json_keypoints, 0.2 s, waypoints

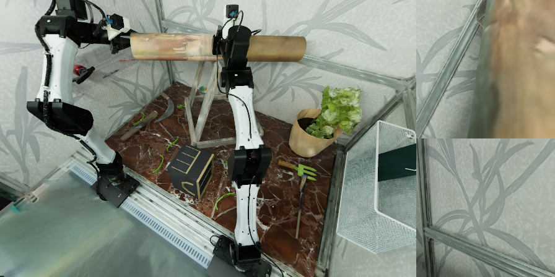R 506 71 526, 74 63 22, 65 -76 -1, 20. L 347 336 496, 82 -48 -30, -52 -44 -73, 25. Camera -117 -236 782, 54 32 -78, 51 -86 0
{"right": {"points": [416.4, -5.0, 500.1, 492.7, 86.0, 526.3, 518.9, 55.3, 526.0]}, "left": {"points": [247.6, 393.1, 532.0, 334.7, 325.4, 479.6, 358.4, 345.6, 512.6]}}

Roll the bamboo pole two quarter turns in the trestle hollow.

{"right": {"points": [414.1, -3.0, 501.4, 491.0, 88.2, 525.1, 516.9, 57.6, 525.0]}, "left": {"points": [240.0, 387.5, 522.4, 323.9, 320.2, 464.6, 349.6, 341.8, 494.0]}}
